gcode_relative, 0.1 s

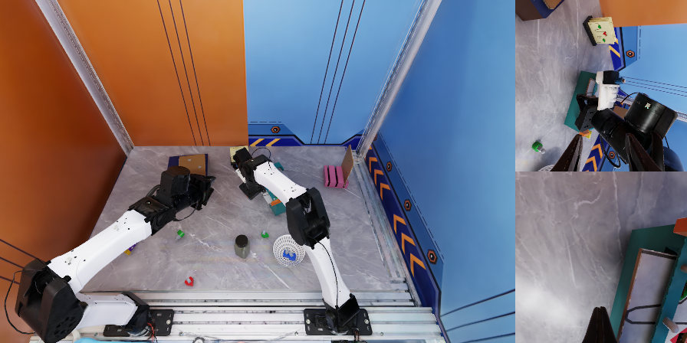R 453 -50 72, 32 -2 -95, 62 -75 23, 0. L 363 96 235, 75 -43 -50, 44 -25 86, 40. Camera -134 -58 879, 65 0 -76, 0 -100 0

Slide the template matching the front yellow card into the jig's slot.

T2 G91 G1 X0.0 Y0.0 Z0.0 A0.0 B0.0 C0.0 S40.4
